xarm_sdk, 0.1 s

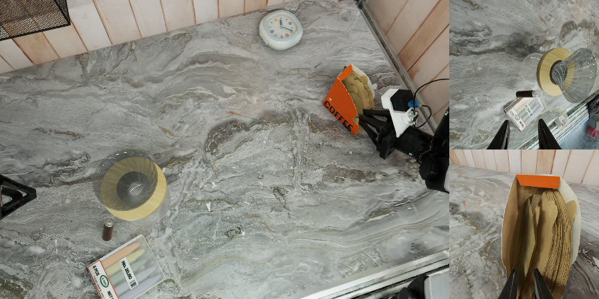R 388 -395 56, 84 41 -36, 43 -90 -2, 18. L 370 266 217, 15 -51 -85, -24 -85 47, 31. Camera 150 2 756, 34 -11 -93, -30 -95 0
right.set_servo_cartesian([388.0, -394.7, 56.5, -176.7, -69.1, 22.5])
right.set_gripper_position(162)
left.set_servo_cartesian([369.8, 265.8, 217.5, 150.9, -14.2, -7.8])
left.set_gripper_position(285)

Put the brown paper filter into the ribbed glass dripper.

right.set_servo_cartesian([388.5, -393.7, 53.7, -176.3, -68.8, 22.3])
right.set_gripper_position(159)
left.set_servo_cartesian([369.8, 265.7, 217.4, 150.9, -14.2, -7.8])
left.set_gripper_position(294)
